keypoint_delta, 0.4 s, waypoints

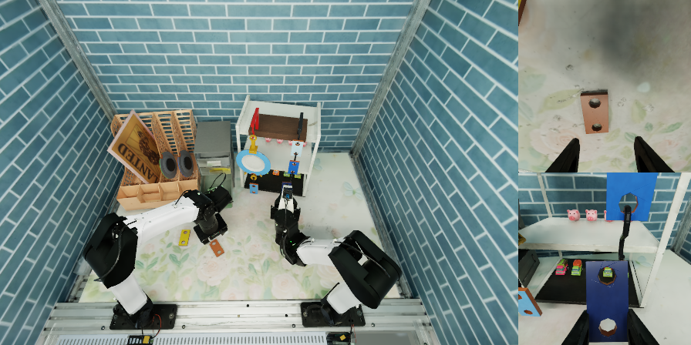R 104 732 491, 11 13 98, 99 -2 -11, 34. L -160 827 371, 5 100 2, 82 -5 57, 51. Camera 894, 0 77 64, 100 -1 0

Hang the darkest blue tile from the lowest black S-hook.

R505493497519481502507483498 L498500496492503498485496491
